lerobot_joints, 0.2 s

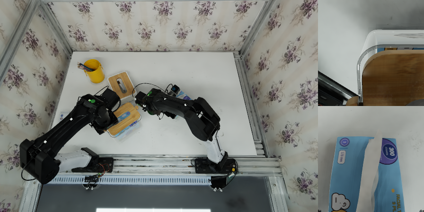R joints 53 117 88 -72 45 101, 300 -96 100, 49 -53 -69, -70 -71 5, 88. L joints -31 69 56 -77 -3 -70, 156 219 130, 4 5 -100, 64 -77 -1, 49. Camera -160 -32 965, 46 1 -89, 1 -100 -1
{"right_j1.pos": 53.0, "right_j2.pos": 117.2, "right_j3.pos": 87.6, "right_j4.pos": -71.6, "right_j5.pos": 44.5, "right_j6.pos": 101.4, "right_grip.pos": 99, "left_j1.pos": -31.0, "left_j2.pos": 69.0, "left_j3.pos": 56.3, "left_j4.pos": -76.8, "left_j5.pos": -3.0, "left_j6.pos": -70.5, "left_grip.pos": 55}

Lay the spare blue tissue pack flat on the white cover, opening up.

{"right_j1.pos": 51.3, "right_j2.pos": 117.6, "right_j3.pos": 81.7, "right_j4.pos": -60.8, "right_j5.pos": 44.5, "right_j6.pos": 97.0, "right_grip.pos": 100, "left_j1.pos": -31.4, "left_j2.pos": 68.6, "left_j3.pos": 54.1, "left_j4.pos": -74.9, "left_j5.pos": -3.2, "left_j6.pos": -70.4, "left_grip.pos": 6}
